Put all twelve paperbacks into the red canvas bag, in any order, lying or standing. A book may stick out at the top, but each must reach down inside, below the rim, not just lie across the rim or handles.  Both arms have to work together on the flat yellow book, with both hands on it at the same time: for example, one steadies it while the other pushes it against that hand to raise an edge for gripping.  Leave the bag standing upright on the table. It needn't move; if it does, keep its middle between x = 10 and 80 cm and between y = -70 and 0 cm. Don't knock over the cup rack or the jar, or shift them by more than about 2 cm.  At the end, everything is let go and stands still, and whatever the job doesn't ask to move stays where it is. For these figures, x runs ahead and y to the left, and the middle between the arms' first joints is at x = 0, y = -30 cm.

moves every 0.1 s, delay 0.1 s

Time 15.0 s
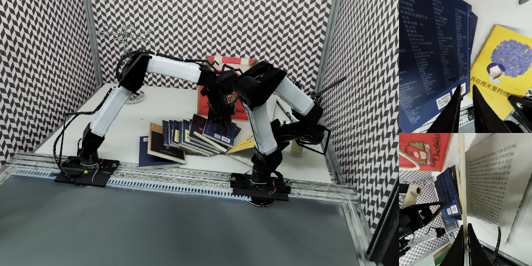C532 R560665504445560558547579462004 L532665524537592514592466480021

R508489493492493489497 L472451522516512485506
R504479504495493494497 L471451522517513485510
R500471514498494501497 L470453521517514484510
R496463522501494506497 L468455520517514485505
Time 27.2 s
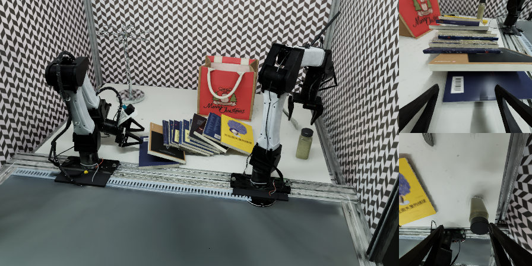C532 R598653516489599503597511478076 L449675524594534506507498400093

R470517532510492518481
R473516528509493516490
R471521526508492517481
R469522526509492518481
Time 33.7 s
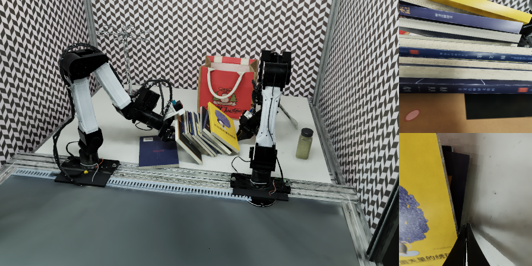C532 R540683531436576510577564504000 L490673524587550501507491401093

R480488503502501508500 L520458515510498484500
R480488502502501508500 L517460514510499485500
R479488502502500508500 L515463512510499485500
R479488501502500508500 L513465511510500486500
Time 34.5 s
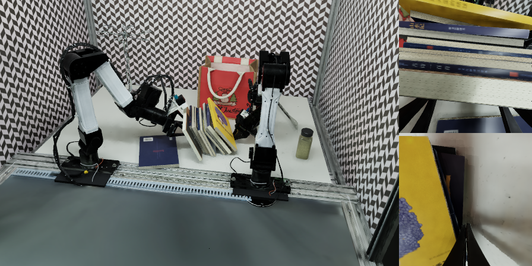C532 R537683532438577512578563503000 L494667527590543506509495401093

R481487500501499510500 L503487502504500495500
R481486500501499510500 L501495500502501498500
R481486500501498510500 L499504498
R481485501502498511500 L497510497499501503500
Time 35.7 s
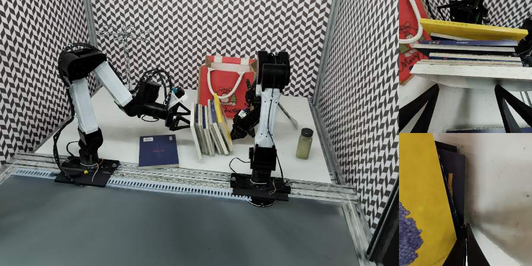C532 R534682531435576511576565502000 L497659529594532508508501400093

R495492503502500505500 L496513497497500504500
R498494503502500503500 L497510498498500503500
R500497503 L497508499
R501499503 L498505499
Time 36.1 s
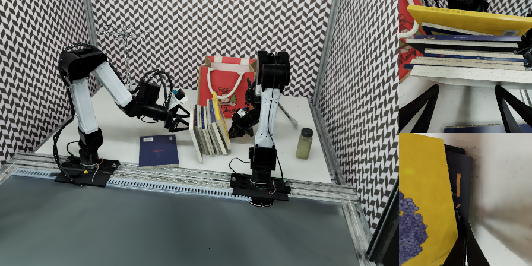C532 R532680531431572511572569503000 L496661528593535507508500400093

R502500503 L498504499
R502500503 L498504499
R503501503 L499503499
R503501503
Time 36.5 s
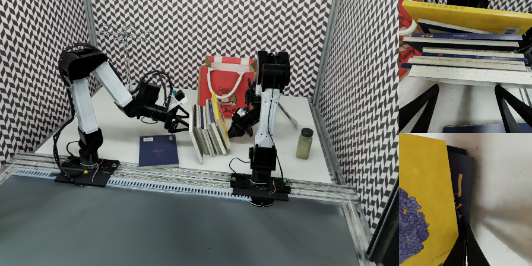C532 R532680531430571511571570504000 L496662528593536507507499400093

R503501503
R503501503
R503501503
R503501503
R503504502
R504507501
R505510500
R507513500
R510513500
R513514499
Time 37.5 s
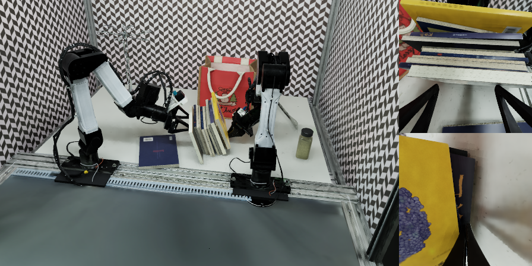C532 R532679532429570512571571505000 L496662528593536507507499400093

R516514498
R518513498498500497500
R519513498498499496500
R519513496497499496500
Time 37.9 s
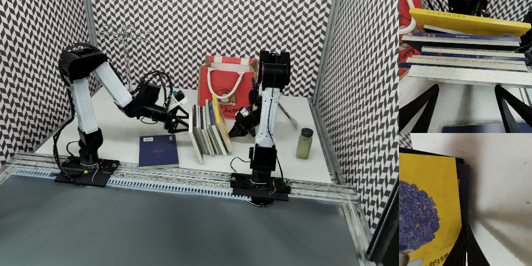C532 R535679533428568515569572506000 L496662528593536507508499400093

R516514493496499495500
R516515490494499494500
R517516489493499493500
R519517489493499492500
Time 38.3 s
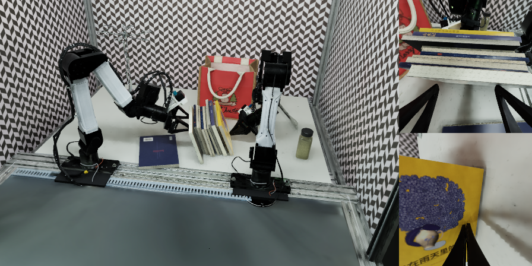C532 R537677535426566517567573509000 L496662528593536507508499400093

R519517489493499492500
R517518488492499492500
R514520488492499492500
R512521488492499492500
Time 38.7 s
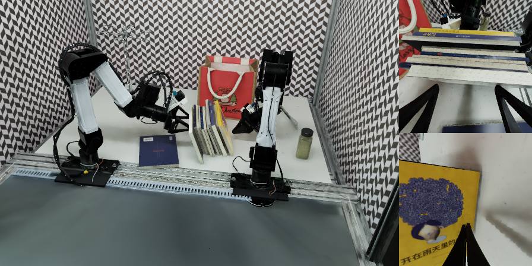C532 R539676535426565517567573509000 L496662528593536507508499400093

R511521487492499492500
R512521488492500492500
R512521488492500492500
R511519489493500492500
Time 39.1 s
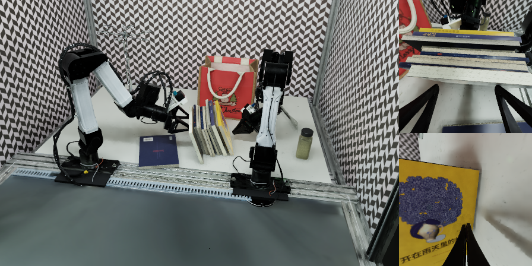C532 R540677535426566516567574508000 L496662528593536507508499400093

R509516491495499492500
R507512492496499493500
R505509494497499495500
R504507495497500497500
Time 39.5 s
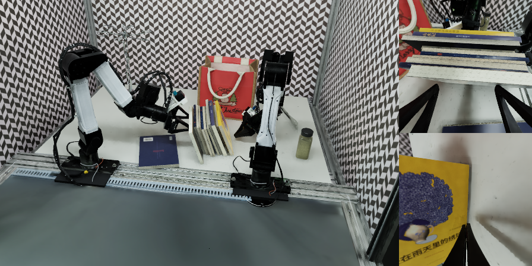C532 R542680533429569513570571506000 L496662528593536507508499400093

R502504496
R501502498
hold
hold
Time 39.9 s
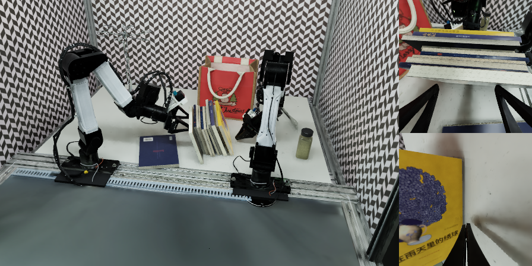C532 R543682532431571512572569504000 L496662528593536507508499400093

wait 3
R503483498501500494500
R507467495502500488500
R505450494501502481520
R501440496501505476520
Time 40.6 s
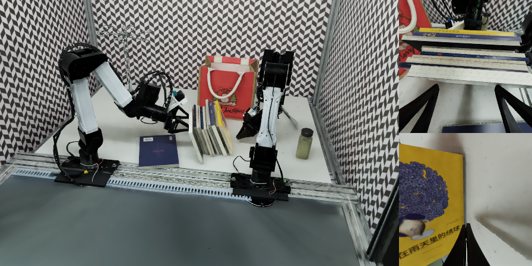C532 R544678530435575511576565504003 L496662528593536507508499400093

R493439497501508475535
R489442496501512475522
R483449494504513476532
R477453493507513477521
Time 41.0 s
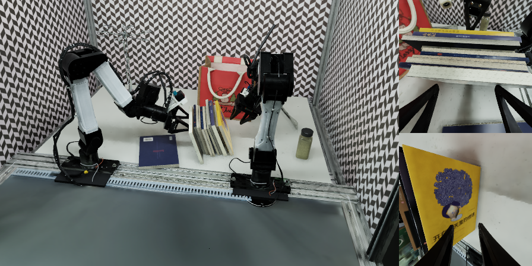C532 R539658530455588517589545506046 L496662528593536507508499400093

R475465490510513477531
R477475490512513478521
R490484497511513483511
R493486501514513485500
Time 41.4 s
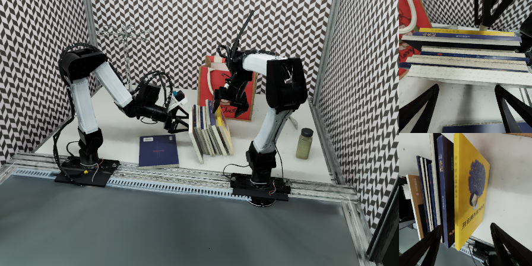C532 R527650523475594522597524508082 L496662528593536507508499400093

R494486504516511487500
R488484502518507489500
R493484505516507493500
R496485507516508495500
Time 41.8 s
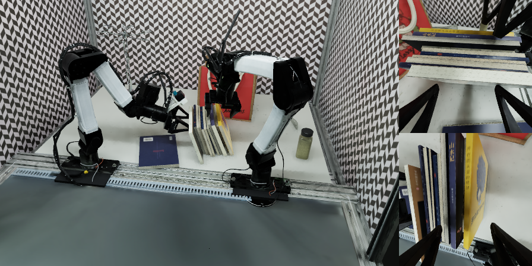C532 R523649520489595529599509507082 L496662528593536507508499400093

R496486507515507496500
R494487505515505498500
R494488505514504499500
R495489505514504499500
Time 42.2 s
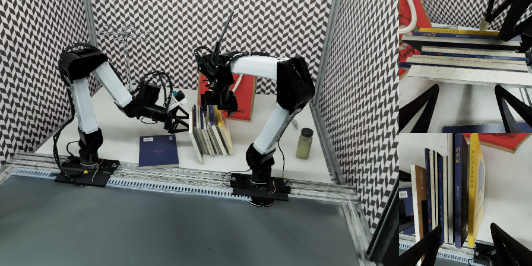C532 R521649518496593536600502506082 L496662528593536507508499400093

R493488506514503499500
R492488506514503500500
R494488508512504501500
R497489509510504502500
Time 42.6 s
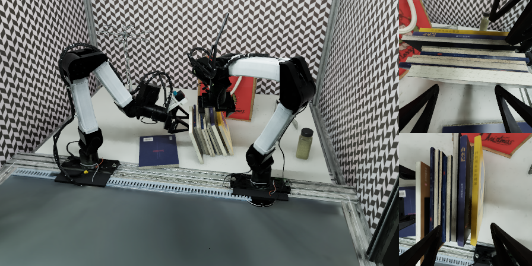C532 R519648517499591542600498508082 L496662528593536507508499400093

R498489510509504503500
R497490510508504503500
R497490509508503504500
R497490509508503504500
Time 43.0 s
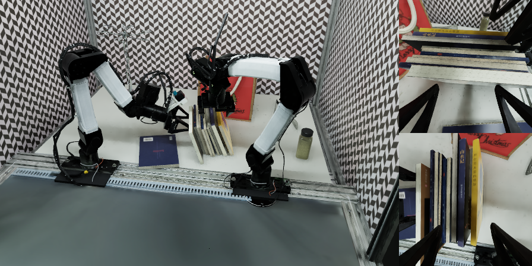C532 R519648517500590544600497506082 L496662528593536507508499400093

R496491508507502503500
R497493505505501503500
R498496503503501502500
R499498501
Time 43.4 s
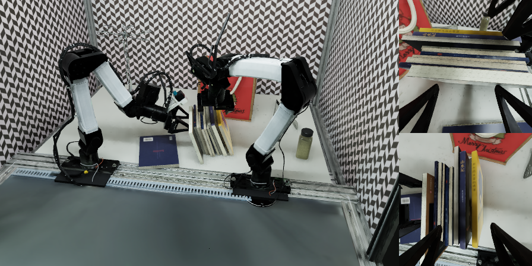C532 R518646519499587549600499504082 L496662528593536507508499400093

hold
hold
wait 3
R499515501499501499500
R498530502499502499500
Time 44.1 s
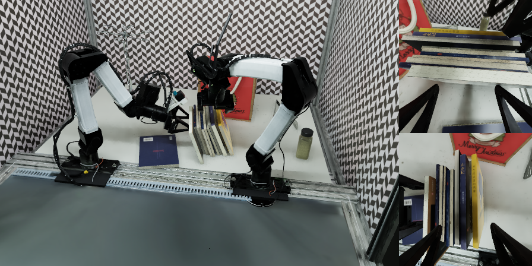C532 R518646519499587550600500503082 L496662528593536507508499400093

R505528502499502499494
R510516503500502500494
R516501506502501502491
R523497505502501502494
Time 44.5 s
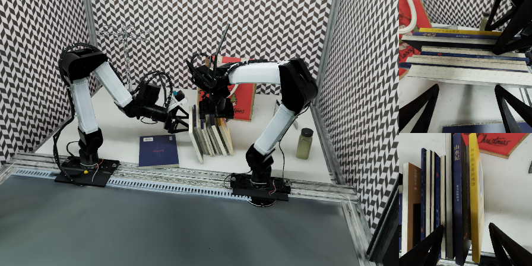C532 R520654519500588548600499502075 L496662528593536507508499400093

R525503503509500500494
R522509500515499499500
R515510499513499498500
R511509501516500497500
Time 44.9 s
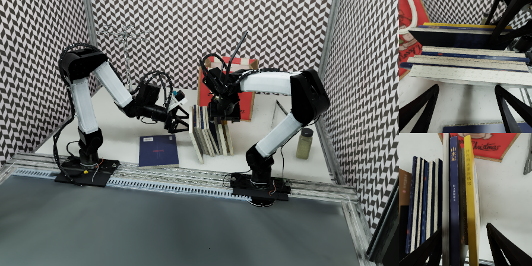C532 R527655518498583556600502500068 L496662528593536507508499400093

R505505504519500498500
R504504504518500499500
R504500505518502500500
R503498507519503501500
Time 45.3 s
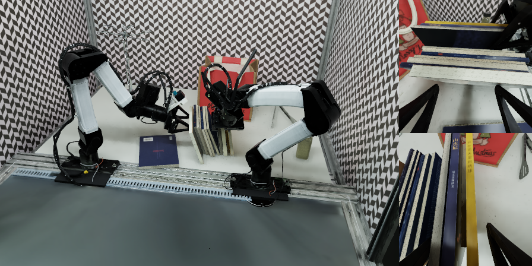C532 R529660516498573568600499504068 L496662528593536507508499400093

R501500505519503501500
R502499504521503501500
R501497504523504502500
R502495504521504503500
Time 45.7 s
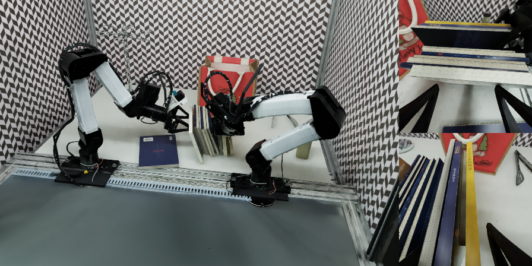C532 R529663516497558581600497506068 L496662528593536507508499400093

R502492506515505503460
R503490507509505503460
R503491506506505502460
R501490506505503502460
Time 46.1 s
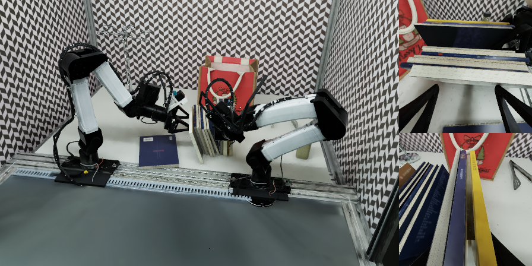C532 R530663516497551586600498504046 L496662528593536507508499400093

R501491506505503502460
R501490505505503502460
R500491505505503502490
R500492505504503502490
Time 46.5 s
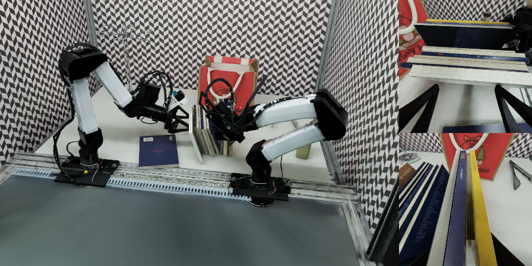C532 R530663516497551586600498504046 L496662528593536507508499400093

R501491505504503502490
R500490505504503502490
R500491504504502502490
R500492503503502502490
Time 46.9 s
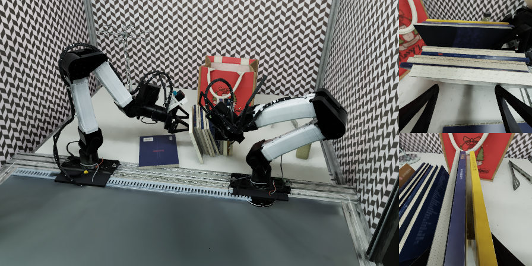C532 R530663516498550586600498504046 L496662528593536507508499400093

R500492503503502502490
R500492503503502502490
R500493503503502501490
R500493503503502501490
R499494502
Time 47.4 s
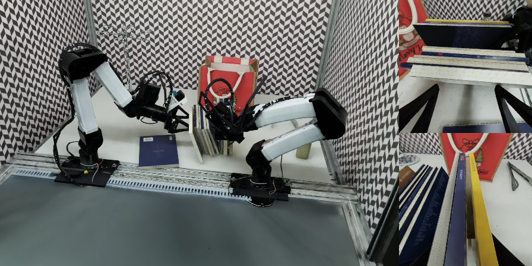C532 R530662516499549587600498502046 L496662528593536507508499400093

R498496501
R498497501
R499497501
R499497500
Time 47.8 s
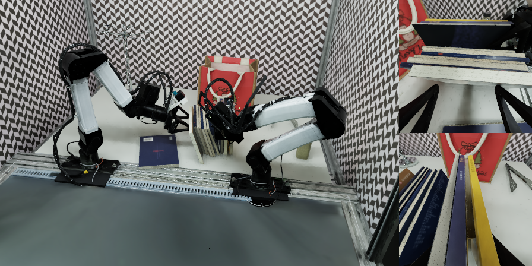C532 R530662517500548588600498501046 L496662528593536507508499400093

R498497500
R498497500
R499497500
R499497500
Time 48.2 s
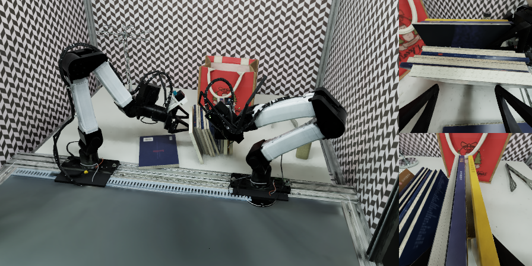C532 R530662517500548588600498501046 L496662528593536507508499400093

R499498500
hold
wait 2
R499485495493499501490
R499472491486499500490
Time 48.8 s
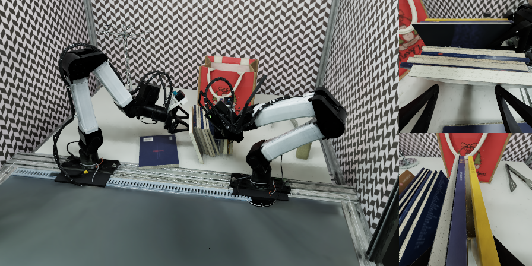C532 R530661517500548588600498501046 L496662528593536507508499400093

R499465488480499501490
R500470486476499500490
R506484484471499497490
R508495482468497494490
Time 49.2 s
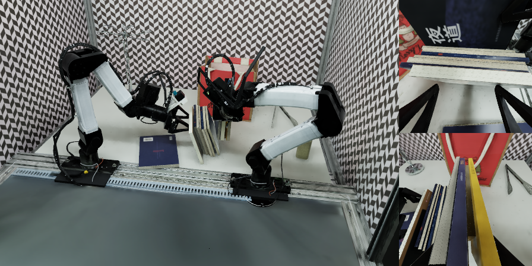C532 R528642517499559581600504499046 L496662528593536507508499400093

R506498484467496494490
R503496486467494496490
R499494490467493498490
R496493492468492499490
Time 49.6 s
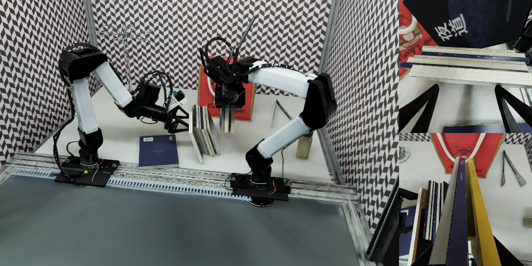C532 R531637517504576565600500494046 L496662528593536507508499400093

R500493479469497504490
R504494465471501509490
R506487459476506515490
R506480460480511518490
